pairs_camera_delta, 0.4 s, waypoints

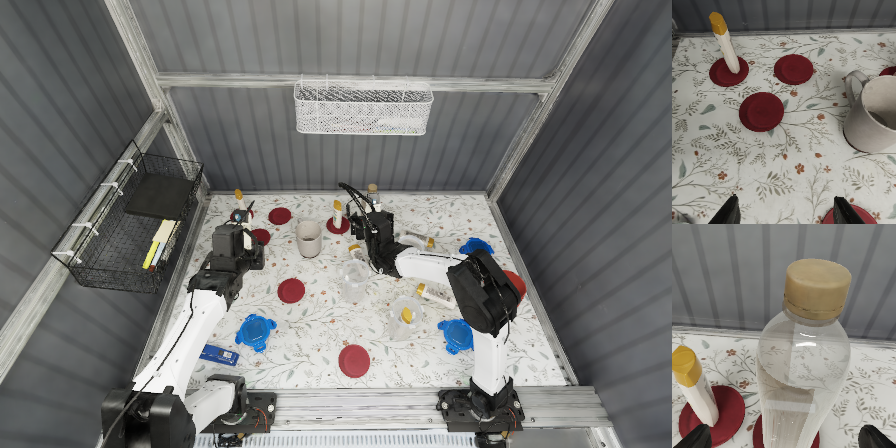R 106 -30 967, -3 -56 83, 100 -6 0, 77. L -230 59 828, 0 -26 97, 100 1 1, 51. Camera 893, 1 -63 -78

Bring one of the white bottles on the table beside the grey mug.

R: position x=-5 y=+57 z=-31 rotation rx=-27.0 ry=+0.7 rz=-14.2 grip=-4 | L: position x=+0 y=+0 z=+0 grip=+1
